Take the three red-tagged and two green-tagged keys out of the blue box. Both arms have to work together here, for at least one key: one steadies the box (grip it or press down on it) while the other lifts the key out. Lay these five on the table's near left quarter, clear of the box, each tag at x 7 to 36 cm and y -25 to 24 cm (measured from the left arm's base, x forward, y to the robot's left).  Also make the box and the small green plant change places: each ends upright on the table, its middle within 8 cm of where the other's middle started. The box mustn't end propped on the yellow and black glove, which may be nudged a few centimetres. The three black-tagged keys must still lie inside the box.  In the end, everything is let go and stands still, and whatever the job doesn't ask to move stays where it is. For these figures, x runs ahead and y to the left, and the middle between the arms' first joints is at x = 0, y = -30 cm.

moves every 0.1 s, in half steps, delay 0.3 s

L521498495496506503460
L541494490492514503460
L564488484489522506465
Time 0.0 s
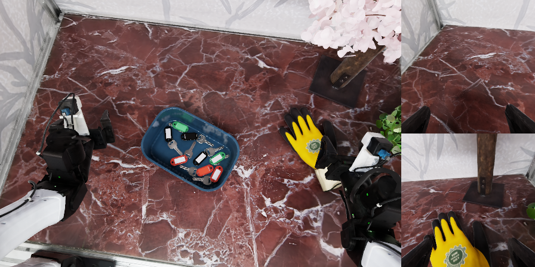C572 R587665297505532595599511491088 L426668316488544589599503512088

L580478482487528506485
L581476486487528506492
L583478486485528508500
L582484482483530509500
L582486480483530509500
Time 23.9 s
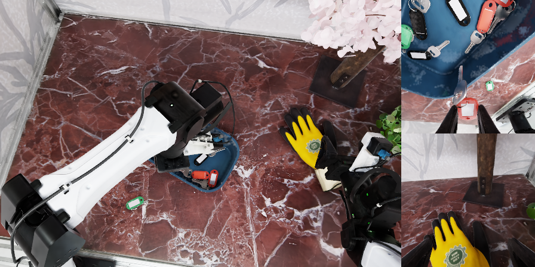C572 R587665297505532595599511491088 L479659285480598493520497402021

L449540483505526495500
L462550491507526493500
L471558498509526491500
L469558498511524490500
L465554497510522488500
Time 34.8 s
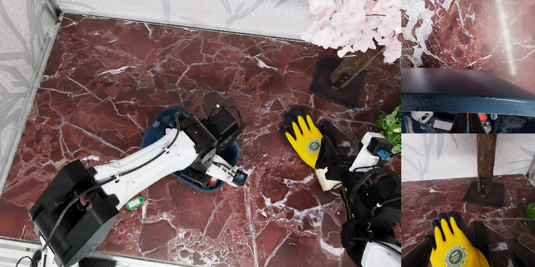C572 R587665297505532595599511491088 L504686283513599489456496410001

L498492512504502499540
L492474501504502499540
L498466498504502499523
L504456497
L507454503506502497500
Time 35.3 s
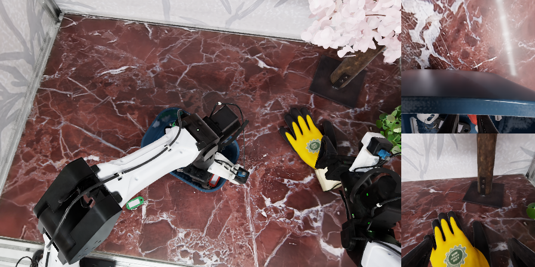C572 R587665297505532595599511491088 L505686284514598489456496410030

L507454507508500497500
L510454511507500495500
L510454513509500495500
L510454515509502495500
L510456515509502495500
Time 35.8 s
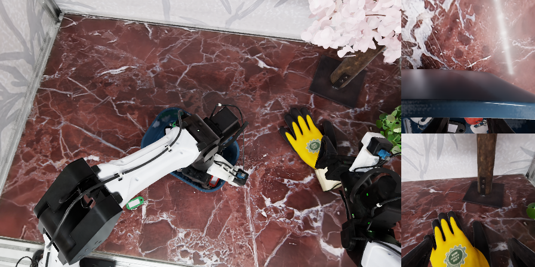C572 R587665297505532595599511491088 L504686282512598487456494410042

L510460513509502493500
L507472507505502495500
L502490502
hold
L498508498
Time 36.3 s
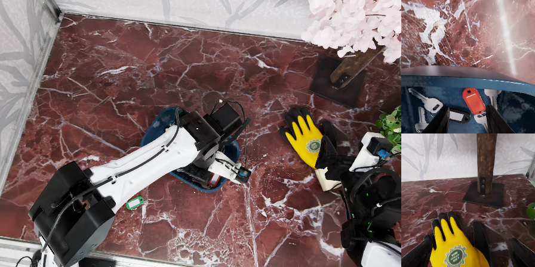C572 R587665297505532595599511491088 L505681284514599491456498410042

L498508498
L498508498
L500508500
L498508500
L498508498
L500508498
L498508498
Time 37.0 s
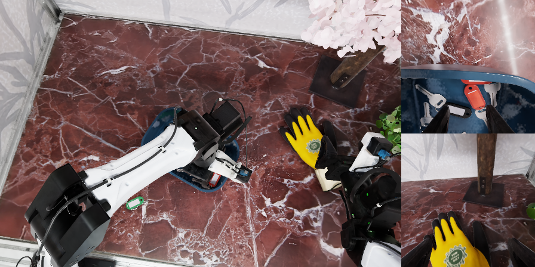C572 R587665297505532595599511491088 L505680284515599491456499410042

L498508498
L497512494498506502500
L497516492498512502500
L494520489498520502500
L493526483498526502500
L491530483498524502500
L494532485498520502500
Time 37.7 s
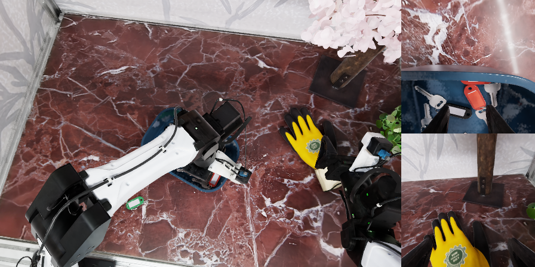C572 R587665297505532595599511491088 L505680284514599491453499412042

L497536490498512500500
L499540494498508500500
L499540496
L501538496
L502528498
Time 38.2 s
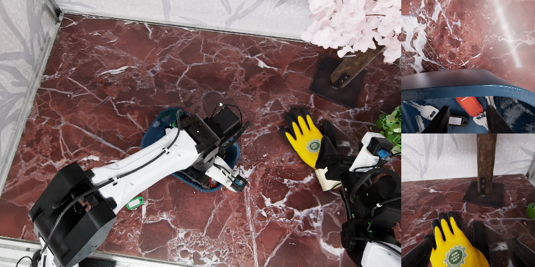C572 R587665297505532595599511491088 L504684282512599489443498418042

L502518498
L502514498
L502514498
L502514498500500498495
L502514498500500498495
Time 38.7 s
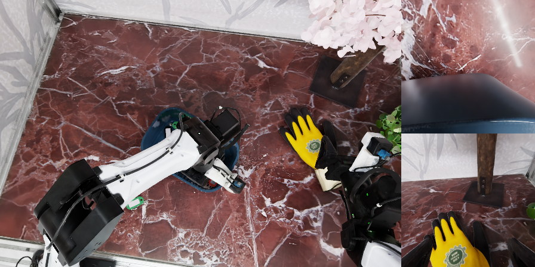C572 R587665297505532595599511491088 L504687282511599488442497419042

L501514496500500498494
L499514494498500500494
L499514492496500501494
L497514490496500501494
L494514489494500503494
L494514489494500503494
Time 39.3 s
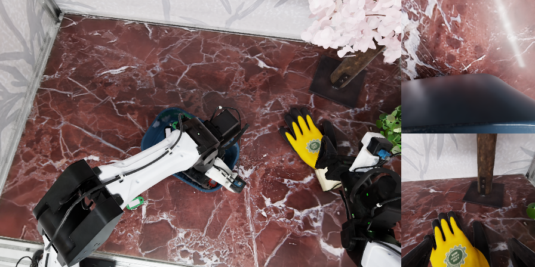C572 R587665297505532595599511491088 L505687283513599490442500419033

L495514491496500503494
L495514491496500503494
L493514491496500503494
L493514491496500503494
L493514491496500503495
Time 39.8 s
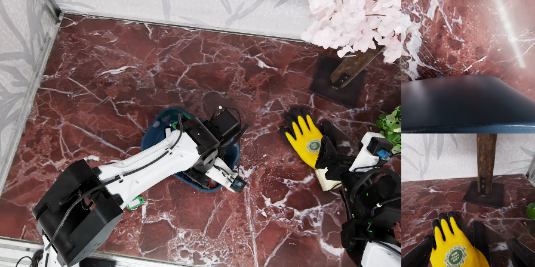C572 R587665297505532595599511491088 L505687282514599490442500419026

L493512491497500505507
L493492491
L493470491
L493440491
L495410495
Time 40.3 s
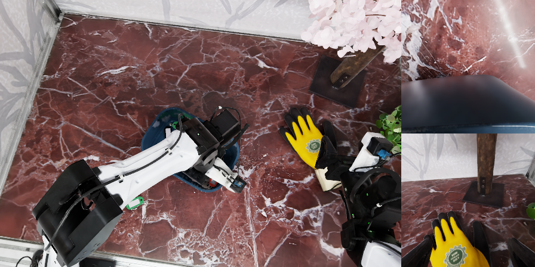C572 R587665297505532595599511491088 L505687282514599490442500419025

L497378505
L494358511
L484346513
L475340512
L471360508
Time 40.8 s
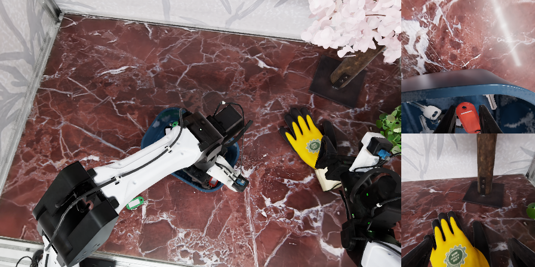C572 R587665297505532595599511491088 L505680282511599488441497419025

L468386503
L469422492
L474442490
L481450493
L486452498
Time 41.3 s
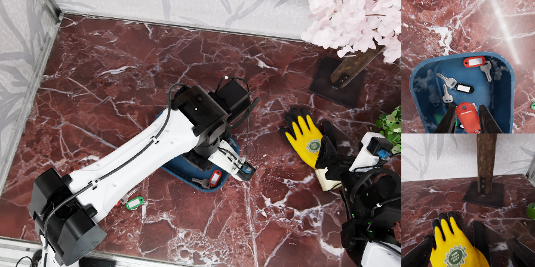C572 R587665297505532595599511491088 L505662286512599489441498419025

L490452501503498493500
L490452501503498493500
L494454503505498493500
L498462500503498493500
L500480498
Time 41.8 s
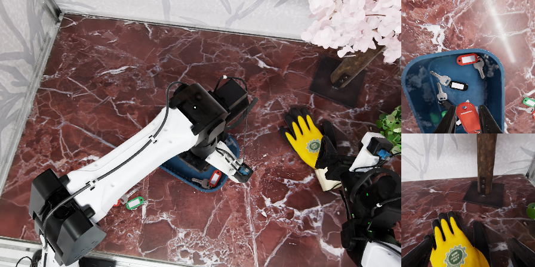C572 R587665297505532595599511491088 L503661285509599487441495420025

hold
L500510500
L500510502
L500510502
L500510502
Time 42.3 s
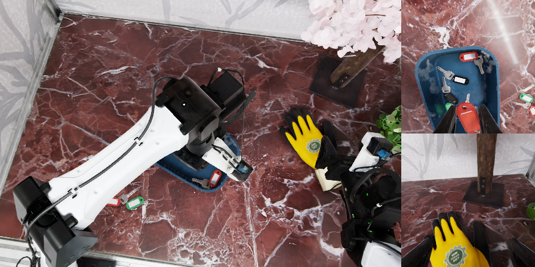C572 R587665297505532595599511491088 L503654285513599489441499419025

L500510500
L500510500
L502508500
L500510500
L500508500
L479508495500492502500
L456510488498486502500
L429502482500478500500
L421478487507472495500
L424462489513470490500
L455464497513478490500
L453476495509478493500
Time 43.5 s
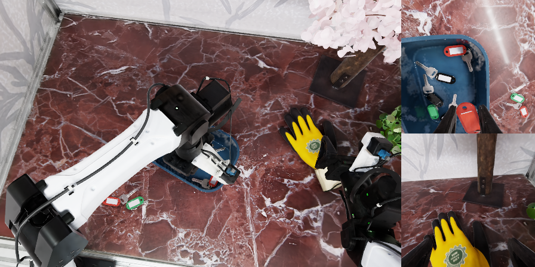C572 R587665297505532595599511491088 L494660282508598484447491416025

L444488492507476495500
L423492485506470497500
L440482491508476497500
L444478492509476495500
L438484491510476497500
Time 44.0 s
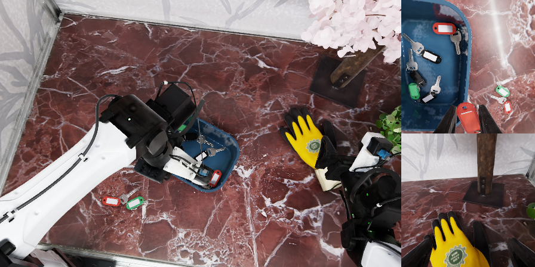C572 R587665297505532595599511491088 L480658279512599488460494409024

L421492483506472499500
L440488489506478499500
L440488489506478499500
L431490484506476499500
L414494478504472499500
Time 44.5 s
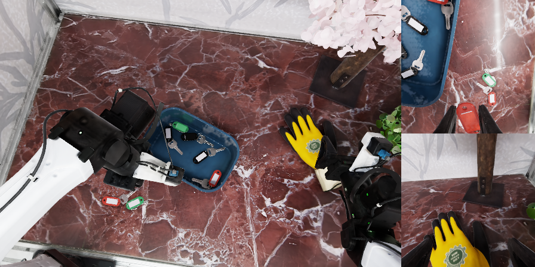C572 R587665297505532595599511491088 L466657276515599491476495403024

L435490485506478499500
L439490485506482499500
L432494480504482501500
L417498474502478502500
L436494477502484502500
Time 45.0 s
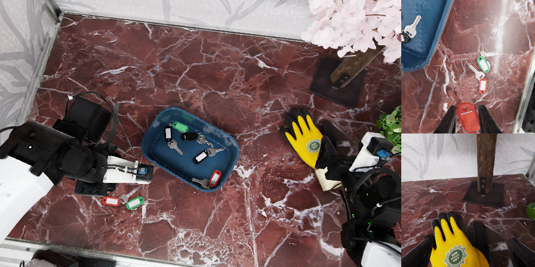C572 R587665297505532595599511491088 L452656273517599496493497400024

L438500477502484502500
L432506478502482502500
L418510476500476502500
L438532493502476502500
L461554510502476502500
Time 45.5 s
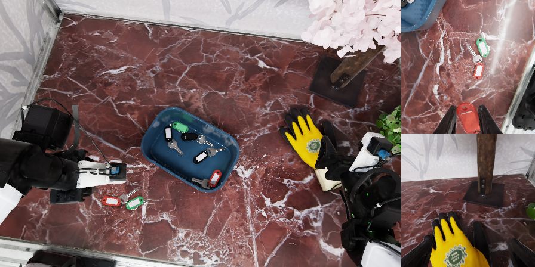C572 R587665297505532595599511491088 L438657271517599499510498400024

L479568521502478502500
L490570544506476501500
L497568561510472503500
L501560564510474503500
L505548578512476502500
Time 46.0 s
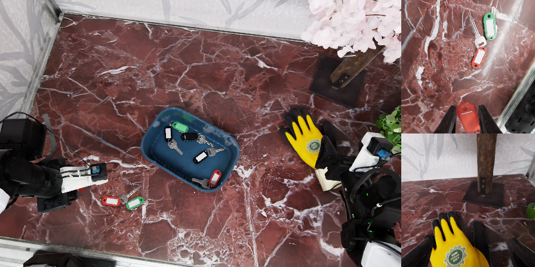C572 R587665297505532595599511491088 L428666269517598498527493404024

L507538590513478504500
L507526578511484504500
L506518584513486504500
L505518590515486504500
L505526590513490504500
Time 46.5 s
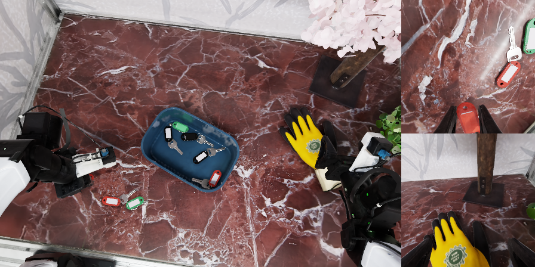C572 R587665297505532595599511491088 L429679278517598499540492409024

L507530586511492504500
L504526566511496504500
L501518550511496506500
L499504535511498506514
L500498526511498504514
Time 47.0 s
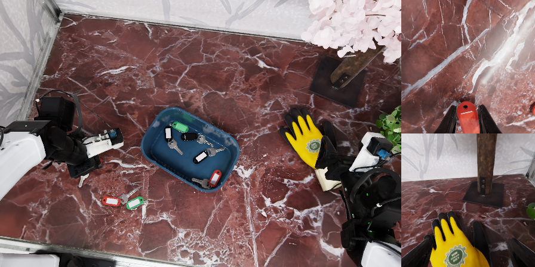C572 R587665297505532595599511491088 L430686291518598500545492411023

L500498524509498505508
L497498521509498505500
L498498516505498505500
L498498514505498505500
R482500488494502503460 L498474514505500505500
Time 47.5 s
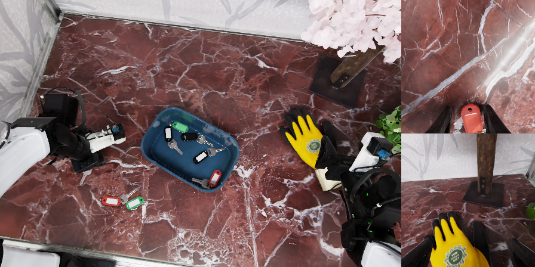C572 R587665297505532595599511491088 L430688294517598503545495411036

R467498479490506503460 L498452512505500503500
R444498464485508506471 L519432503502496502495
R436502453479512509490 L539420488500494502495
R441518446471518512495 L555416478500492500494
R449530441467522511500 L562422471498488500494
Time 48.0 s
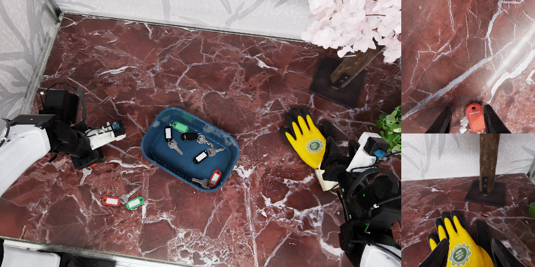C572 R583663296505533594599511491046 L430685297515599506546498411036

R453534440465524511500 L562430469496482501494
R455528442465526509500 L564436468496480501494
R474516457475524508500 L545448475496482501494
R476506459477524505500 L547454475496482499494
R469506456477526505500 L555458474496480499494
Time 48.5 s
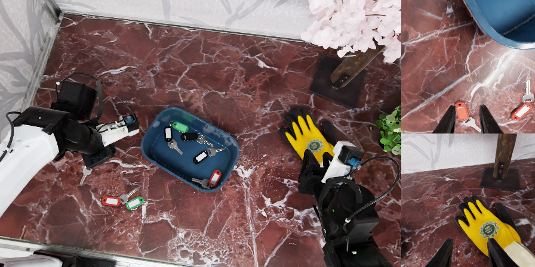C572 R566663287505545589598515487039 L443673295515599507548499412025

R452500450475524508500 L569458474496480499494
R470496460481522507500 L555464478498484498494
R477502457481524505500 L554474480495482495494
R473508451476526503500 L557486477489480494495
R454504446474522504500 L573490475487480492495
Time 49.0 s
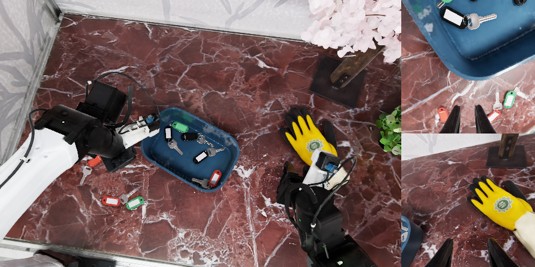C572 R554663279508557582596518479039 L457667291515599506553497415014

R472502458480522503500 L562494479489486492500
R479504455480524501500 L563498477486484490500
R477506451478524501500 L568500478486484490500
R458502448476522502500 L584500480486482488500
R472500458482520501500 L570498482490488487500
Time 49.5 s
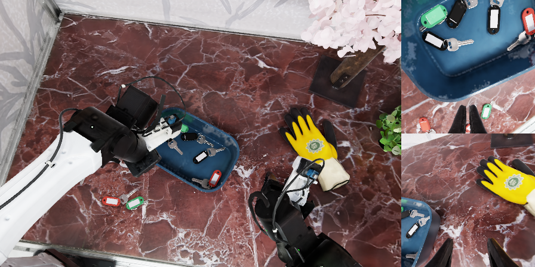C572 R543662272510567574593520469039 L469665288517598503559492420002

R482502458484522498500 L570498484490486487500
R486504458483522496500 L575496485490484487500
R474500457483518496500 L589498487490482485500
R485498466487516496500 L575498487492488487500
R498498472489514496500 L573498485490486487500
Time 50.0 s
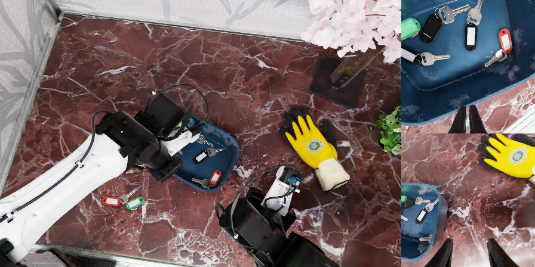C572 R533662265512576564589520460039 L482667284521598498565484425002

R504500475491512495500 L577498487490484485500
R501500478491508495500 L587500487488484486500
R499500480491506495500 L575500487490488487500
R504500485493504493500 L557512490492490489500
R508500487495502493500 L540520494495490491500
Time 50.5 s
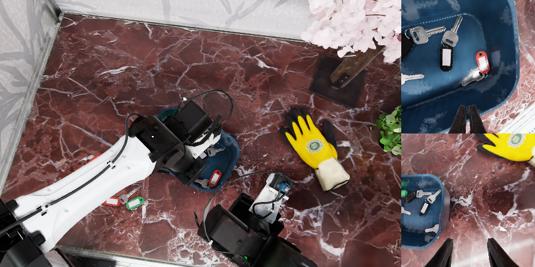C572 R527661261515580559586519453039 L497669281527596494569477431002

R508502489497502492500 L532526497497492492500
R509500491497500492500 L527530494495496493500
R509500491497500492500 L521530491495498495500
R511500490497500492500 L515526490495498497500
R507500493497500492500 L507524493
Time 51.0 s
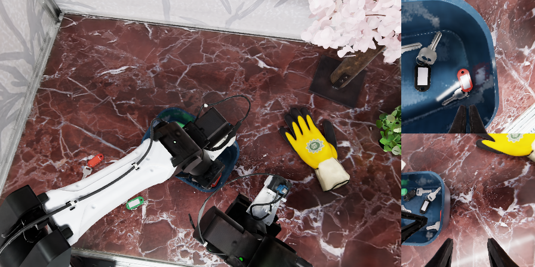C572 R526661260515581557585519451039 L506673280532594493571471436002

R506498497 L503522493
R504498499 L501524492
R504498501 L499526492
L499524492
L499518492
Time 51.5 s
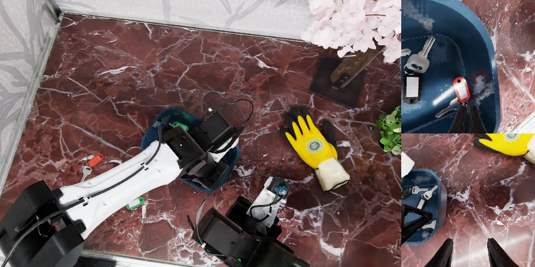C572 R527661259517582555586516451039 L509677280534594493572469437002

L499512492
L499508492
L497508490
L497506492
L497504494
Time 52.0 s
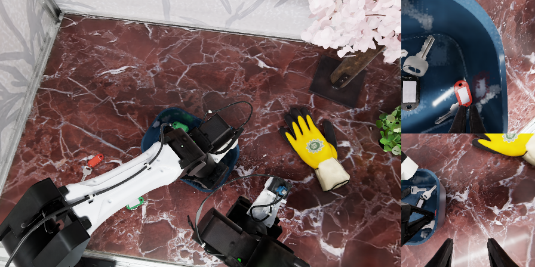C572 R527661258518582555586515451039 L509679280534594493572469437002

hold
hold
hold
L502512500
L504522499500504500500
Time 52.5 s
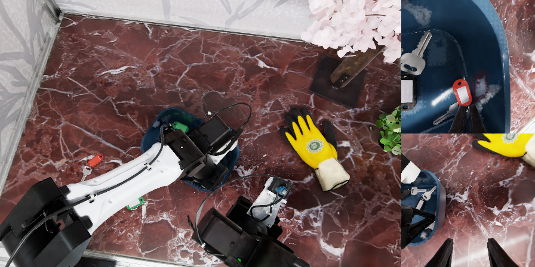C572 R527661259518581555586515450039 L509680279534594491572468438002

L504524499
L504524499
L502518502
L505516503
L503514504
L503516504
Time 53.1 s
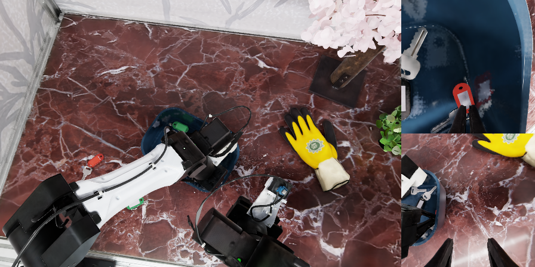C572 R527661259518581555586515450039 L509684278533594490572468438002

L502516502
L502516502
L500514502
L498514502
L498514500
